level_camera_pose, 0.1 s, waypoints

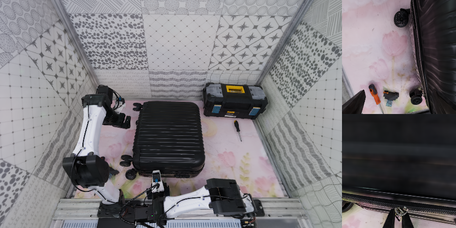R -58 790 227, -12 37 92, 99 0 13, 8. L -256 651 447, 10 97 23, 97 -5 -22, 90. Camera 887, 1 78 62, 100 -1 0
R486697307488537592599500513008 L436663362510597523597495478090

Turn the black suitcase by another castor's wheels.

R485697307487537592599500514000 L432658339508597522596487526090
